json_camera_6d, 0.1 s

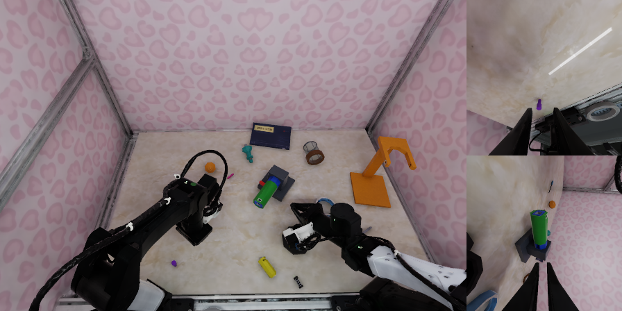R 202 170 820, -59 -31 75, -33 -75 -58, 12. L -125 260 786, -10 69 72, 76 52 -39, 33. Camera 871, 0 -63 -78
{"right": {"position": [0.202, 0.170, 0.820], "rotation": [-0.737, 0.588, -0.333, -0.334, -0.745, -0.577], "gripper": 0.012}, "left": {"position": [-0.125, 0.260, 0.786], "rotation": [0.643, -0.510, 0.572, 0.760, 0.519, -0.392], "gripper": 0.033}}

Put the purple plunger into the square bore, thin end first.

{"right": {"position": [0.202, 0.170, 0.820], "rotation": [-0.737, 0.588, -0.332, -0.334, -0.745, -0.577], "gripper": 0.012}, "left": {"position": [-0.153, 0.284, 0.776], "rotation": [0.655, -0.392, 0.646, 0.735, 0.529, -0.425], "gripper": 0.032}}
